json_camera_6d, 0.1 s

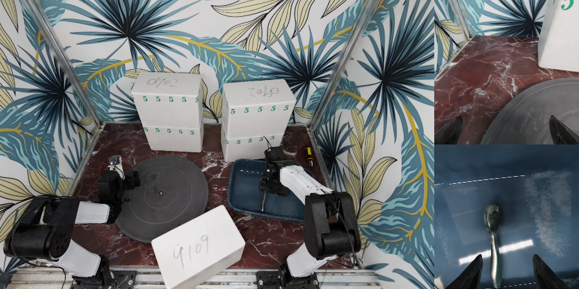R 223 183 907, 9 42 90, 96 20 -19, 59. L -387 111 921, -18 -46 87, 98 -10 15, 94. Camera 877, 2 -63 -78
{"right": {"position": [0.223, 0.183, 0.907], "rotation": [0.261, -0.883, 0.390, 0.961, 0.198, -0.194], "gripper": 0.059}, "left": {"position": [-0.387, 0.111, 0.921], "rotation": [-0.020, -0.884, -0.467, 0.984, -0.100, 0.148], "gripper": 0.094}}

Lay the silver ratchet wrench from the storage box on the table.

{"right": {"position": [0.212, 0.165, 0.893], "rotation": [0.274, -0.919, 0.285, 0.957, 0.229, -0.178], "gripper": 0.059}, "left": {"position": [-0.387, 0.111, 0.921], "rotation": [-0.020, -0.884, -0.467, 0.984, -0.100, 0.148], "gripper": 0.094}}
